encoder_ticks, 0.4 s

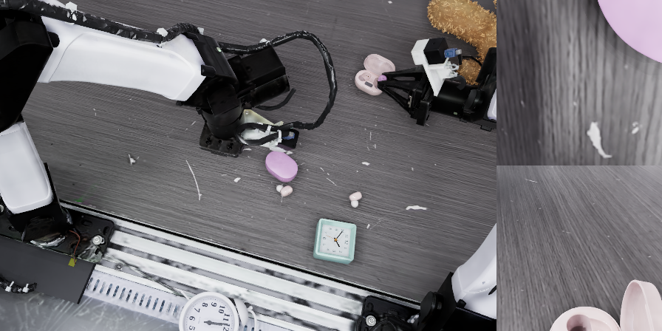R joints -4 126 61 9 -73 -53, 415 -175 37, 23 94 -25, 97 -25 -4, 19. L joints -50 103 60 -39 -7 42, 233 68 19, 17 -2 -99, -99 0 -17, 19. Camera -96 -56 703, 38 11 -92, 28 -96 0
2002,3478,2746,2146,1223,1448,19,1482,3215,2735,1603,1965,2522,19

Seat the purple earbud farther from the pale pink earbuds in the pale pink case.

2008,3487,2746,2158,1249,1448,16,1482,3214,2734,1604,1965,2522,16
